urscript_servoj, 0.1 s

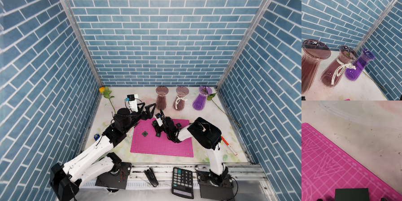R joints 48 123 52 43 3 2, 347 73 15, 62 62 -47, 70 -71 -1, 57. L joints -34 47 38 6 1 -34, 277 119 329, 83 -56 -5, -44 -71 55, 93. Camera -149 59 887, 63 7 -77, 10 -99 0
servoj([0.8445, 2.1505, 0.9066, 0.7538, 0.0561, 0.0332]) # right
rq_move(99) # right
servoj([-0.5866, 0.8205, 0.6701, 0.1067, 0.0093, -0.5936]) # left
rq_move(0) # left

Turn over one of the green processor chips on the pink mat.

servoj([0.8465, 2.1674, 0.9082, 0.7355, 0.0528, 0.0253]) # right
rq_move(102) # right
